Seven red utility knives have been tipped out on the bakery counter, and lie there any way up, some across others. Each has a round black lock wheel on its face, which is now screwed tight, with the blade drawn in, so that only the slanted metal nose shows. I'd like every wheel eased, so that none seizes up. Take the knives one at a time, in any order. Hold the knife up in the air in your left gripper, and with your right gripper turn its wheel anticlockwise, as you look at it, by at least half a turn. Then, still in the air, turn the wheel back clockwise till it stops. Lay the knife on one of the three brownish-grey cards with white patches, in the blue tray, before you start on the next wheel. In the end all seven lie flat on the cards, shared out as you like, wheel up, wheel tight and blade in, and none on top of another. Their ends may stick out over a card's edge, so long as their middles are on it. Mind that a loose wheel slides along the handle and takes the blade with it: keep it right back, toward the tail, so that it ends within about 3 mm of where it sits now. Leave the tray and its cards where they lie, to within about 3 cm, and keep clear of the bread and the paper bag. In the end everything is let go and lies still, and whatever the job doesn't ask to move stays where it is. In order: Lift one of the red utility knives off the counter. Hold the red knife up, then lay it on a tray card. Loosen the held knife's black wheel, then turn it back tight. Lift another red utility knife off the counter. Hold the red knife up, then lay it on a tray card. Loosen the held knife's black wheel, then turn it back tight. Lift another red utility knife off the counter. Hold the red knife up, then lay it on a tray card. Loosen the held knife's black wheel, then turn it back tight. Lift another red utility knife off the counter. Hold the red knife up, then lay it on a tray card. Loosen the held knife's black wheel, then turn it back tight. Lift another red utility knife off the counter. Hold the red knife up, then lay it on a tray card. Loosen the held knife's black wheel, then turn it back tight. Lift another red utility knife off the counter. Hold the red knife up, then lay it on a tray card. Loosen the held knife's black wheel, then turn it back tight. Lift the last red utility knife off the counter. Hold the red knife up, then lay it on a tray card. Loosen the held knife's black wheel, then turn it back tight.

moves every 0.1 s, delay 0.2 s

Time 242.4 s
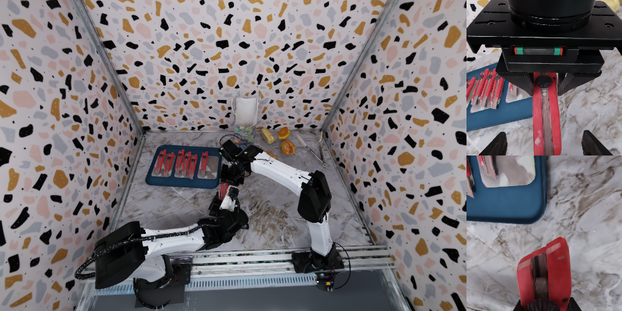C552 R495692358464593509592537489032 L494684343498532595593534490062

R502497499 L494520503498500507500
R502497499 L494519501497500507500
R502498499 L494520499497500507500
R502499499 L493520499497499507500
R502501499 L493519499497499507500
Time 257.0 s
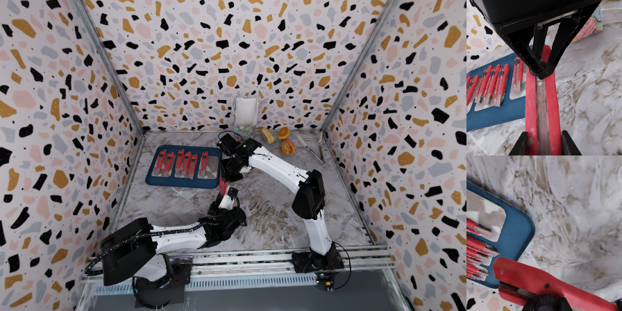C552 R493687361466594507539521411021 L492689345494534594591541491028

R499499504 L502501499
R499499503 L502501499
R499499504 L502501499
R499499503 L502501499
R499499503 L502501499
R499499503500503501539 L503501499
R498499503499506501539 L503501499
R501501497497504500522 L503501499
R503504487495501497500 L502500499
R503504486495500497500 L502500499
R502504486495499497500 L502500499
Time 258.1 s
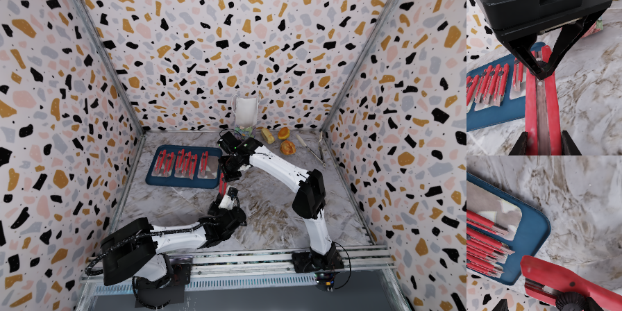C552 R492686365462592512533526409060 L492690345494534594591540491028

R503502483495498497500 L502500499
R504501479496498496500 L502500499
R508492478496497496500
R511482478496497496500 L502500499
R516471476496497497500
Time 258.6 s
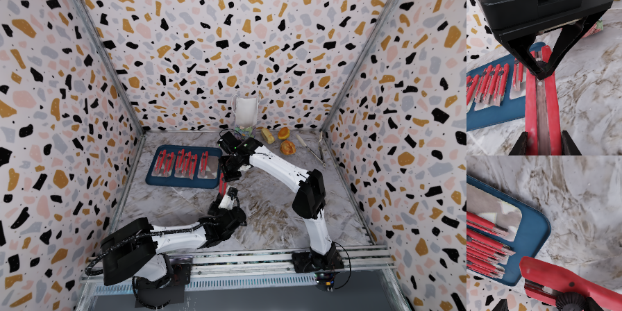C552 R492686365463592513531525408060 L492690345494534594591540491028

R520459475496497497500
R530464481496496498500 L496505510499499497490
R542472485496496497500 L491509520499497493490
R559495478491495492500 L481507536501492489490
R563513472487494489500 L476504547503489485490
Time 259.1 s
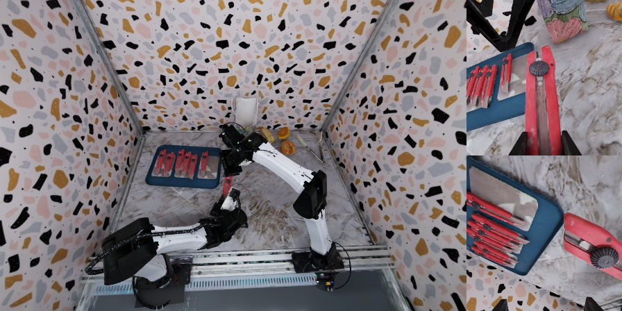C552 R494673370457588521526535410060 L496693344502539592592536483028

R554520466485492489500 L479498545505490484490
R541518460485491490500 L482496545505492485490
R531513455485490491500 L483495547506493486490
R526511451485490492500 L482493548506492487490
R527510451485491492500 L482491551506493487490
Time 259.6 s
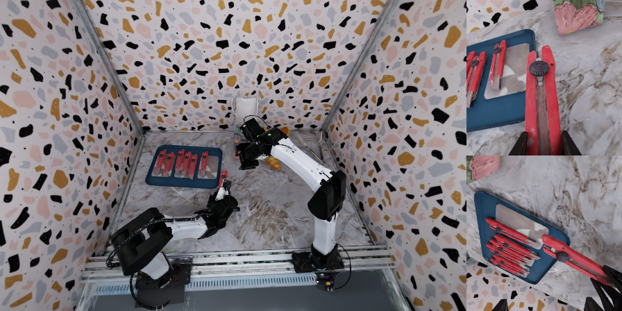C552 R510674375460589523525535410060 L490701358502544590596523487028

R529511452485492492500 L485486554508493487490
R528511453485492492500 L487482554509494487490
R528512452485492492500 L485483555509494489490
R528513450484492492500 L483484556509494490490
R527513450484492492500 L482484555509494491490
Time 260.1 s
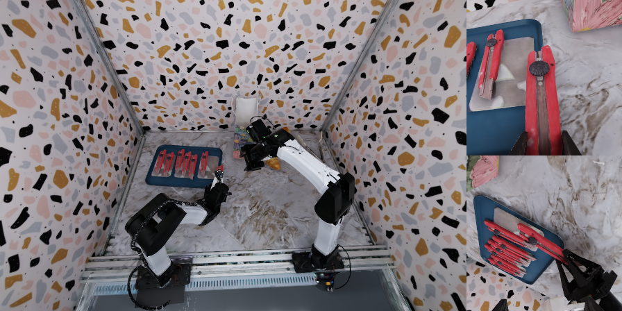C552 R515674373460588524527536411060 L485708371504549587599512488028

R527513449484492493500 L481484556509494492490
R527513448484492493500 L480485556509495493490
R526513447484493493500 L480484555509495494490
R527512446484493493500 L482488542510495495490
R529513445484493493500 L485491529510494497490
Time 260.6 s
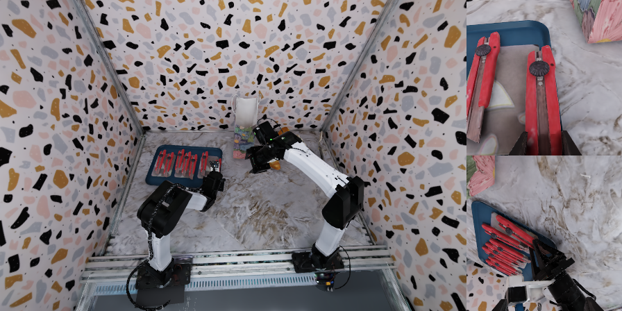C552 R521674370460588524527536411060 L482714387507551586599504489028

R531514443483493493500 L487492520510494498490
R532514443483493493500 L486494518510494499490
R530514444483493493500 L484495517508493500490
R527515445483493493500 L483495515507493500490
R524515446483493493500 L483495513506493501490
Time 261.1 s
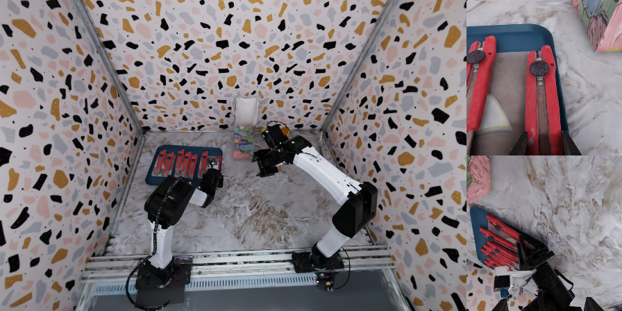C552 R528673366460588525527537411060 L482716391509547588599501489028

R519516449483492493500 L483495512505494501490
R518516450482493493500 L483495511505494501490
R518517451482493493500 L483496511504494501490
R519517449482493493500 L483496510504494501490
R520517448482493493500 L483497510504494502490
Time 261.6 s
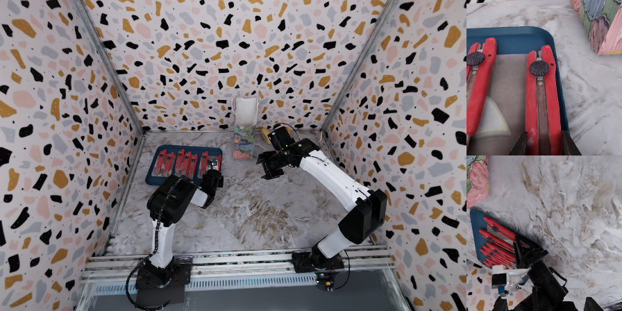C552 R532673364460588525527538411060 L482717392509546589599501489028

R520515448482493494500 L483497510503494502490
R517516450482493494500 L483497510503494502490
R514517452481493494500 L482497509503494502490
R512517452481493493500 L482497509503494502490
R511518453481493493500 L482497509503494502490
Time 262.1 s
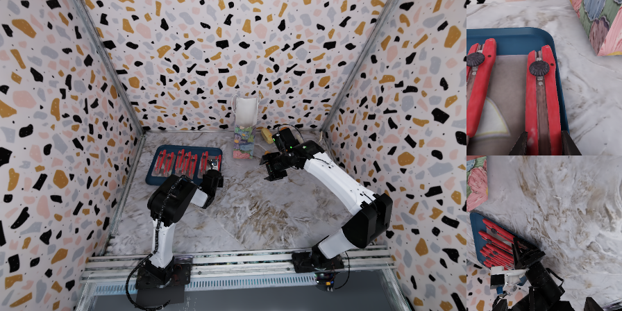C552 R535673362460588526527538412060 L482717392509545589599500489028

R511518453481493493500 L484497509503494502490
R511518453481493493500 L487497507502495501490
R512517455482494493500 L489496506502495501490
R513514460483496493500 L491496504501496501490
R512511466485497494500 L494496503501497500490
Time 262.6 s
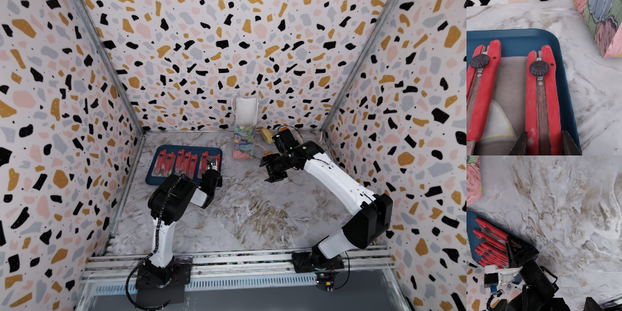C552 R535674359460589522529535411060 L479717394507544589600502491028

R511509471487498494500 L498496502
R511509477489499494500 L500496501
R510507481491500495500 L502496501
R508505486493501496500 L502496501
R506504490495501497500 L502496501
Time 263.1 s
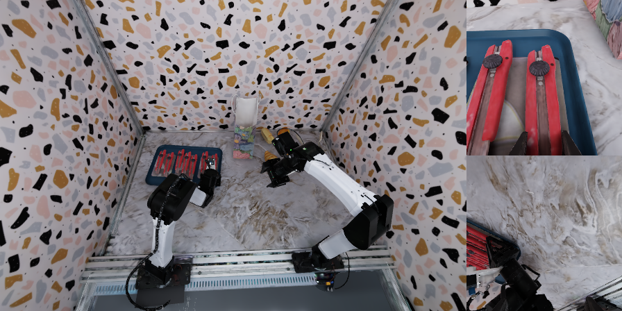C552 R537676353462592513533526409060 L477717394504544590600503494028

R504503494497501498500 L502497501
R502502497 L502497501
L502496501
L502497501
L502497501
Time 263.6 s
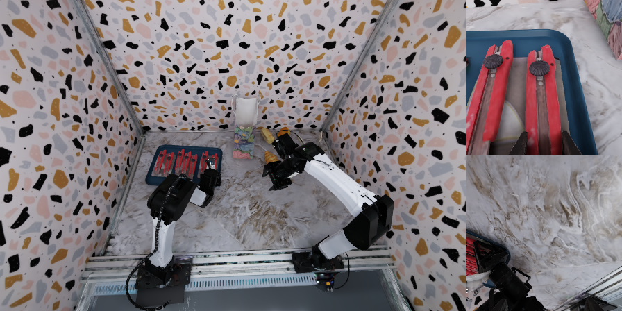C552 R538677350464593509534522408060 L477717394504544590600503494028

L502497500
L502497500
L502497500
L502497500
L502497500
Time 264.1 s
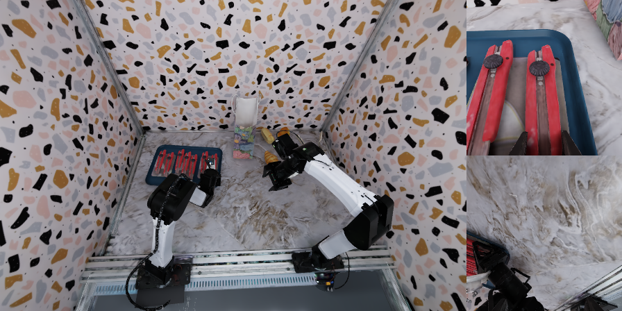C552 R538677350464593509533521408060 L477717394504544590600502494028

L502497500
L502497500
L502497500
L501497500
L501497500
L501497500
L501497500501500500514
L501497501501500500507
L500497501501500500506
hold
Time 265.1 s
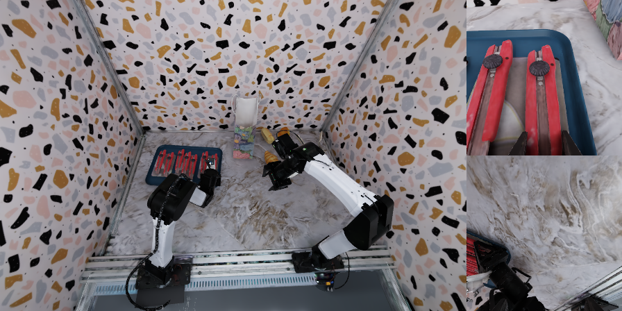C552 R538677350464593509533522408060 L478717394504544590600502494037

hold
L500502499
L500502499
L499502500
L499502500
L499494500
L500487499
L500465499
L500449499
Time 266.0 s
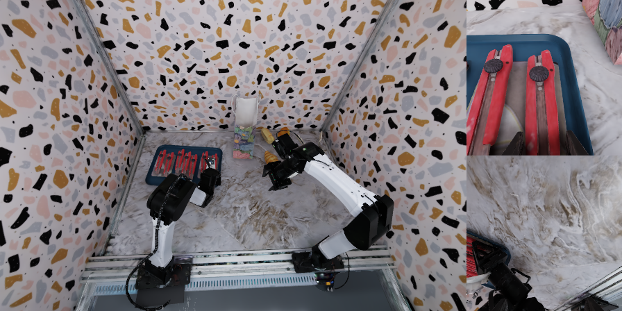C552 R538677350464593509533522408060 L478715395505542591600501494035

L500457488
L500476477496499501500
L499500462492499503500
L500514451490499504500
L497516457490499504500
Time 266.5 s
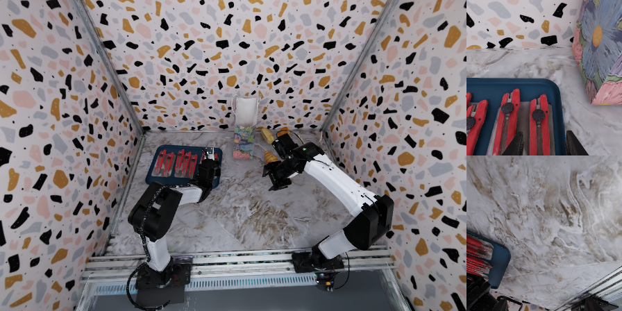C552 R538677350464593509533522408060 L479692392507535593600498494035

L496508460493498503500
L495505463494497503500
L495507462494497504500
L495511472494497504500
L493515476493497505500
